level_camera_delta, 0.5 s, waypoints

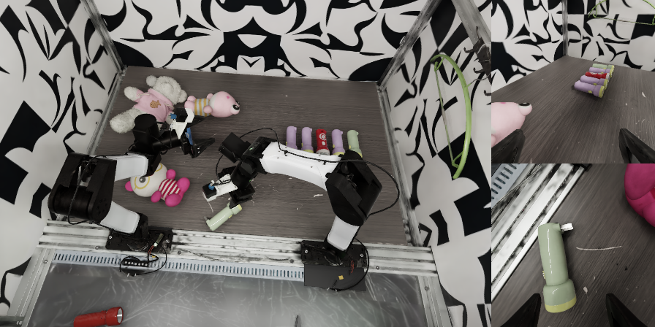R -40 829 325, -41 88 -22, -50 -2 87, 59. L -111 744 518, 91 11 41, 41 -1 -91, 86. Camera 918, 2 88 47, 100 -2 0

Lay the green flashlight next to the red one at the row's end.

R497494475495481501501 L500500500500500500501
